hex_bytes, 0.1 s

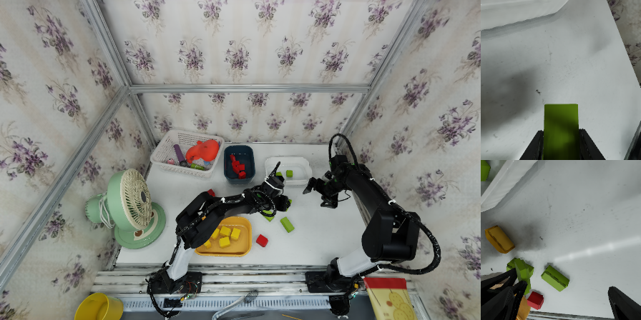R 332 765 427, -31 94 12, 83 33 -46, 89. L 211 809 421, 68 69 25, 71 -54 -45, 30. Camera 889, 1 77 64, 100 -1 0

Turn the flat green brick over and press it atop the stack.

80079A82D8B280C76001385D7C67AE79F804729FFF
